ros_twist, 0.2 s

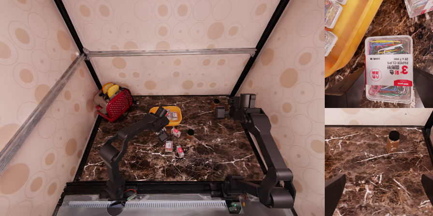R 350 -312 284, 76 -2 -65, -1 -100 1, 86. L 347 76 80, 33 -15 -93, -82 -54 -20, 47. Camera -124 55 876, 64 0 -77, -1 -100 -1

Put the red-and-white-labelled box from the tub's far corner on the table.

right_twist: {linear: {x: 0.000, y: 0.000, z: 0.000}, angular: {x: 0.00, y: 0.00, z: 0.00}}
right_gripper: {position: 0.086}
left_twist: {linear: {x: 0.002, y: 0.004, z: -0.054}, angular: {x: 0.00, y: 0.00, z: 0.00}}
left_gripper: {position: 0.033}
